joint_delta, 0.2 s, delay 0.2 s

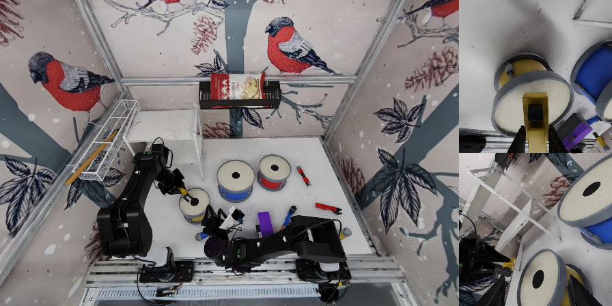R joints 88 112 59 36 75 67, 182 117 179, 97 22 -11, 6 -64 -77, 60. L joints 4 88 75 -73 21 -33, 281 263 167, 7 -33 -94, 58 -75 31, 21. Camera -124 59 879, 65 -1 -76, -1 -100 0

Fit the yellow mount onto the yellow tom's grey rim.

R484546475790551193501 L407454444585583169479
